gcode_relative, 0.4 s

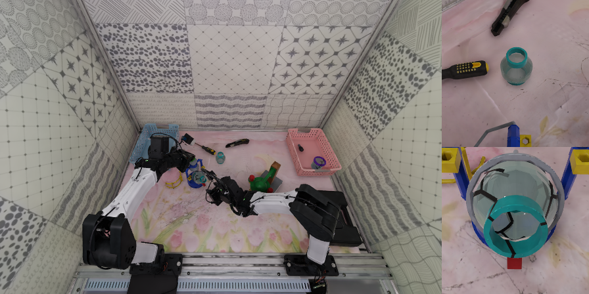R 296 97 80, 57 58 -57, 73 -69 2, 47. L 378 184 214, 59 -57 -57, -69 -72 0, 6. Camera -112 59 886, 63 0 -77, 1 -100 1

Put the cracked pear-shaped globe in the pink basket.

T1 G91 G1 X-0.5 Y-0.4 Z-1.2 A-0.3 B-0.1 C0.2 S47.9
T2 G91 G1 X0.0 Y0.0 Z0.0 A0.0 B0.0 C0.0 S0.0
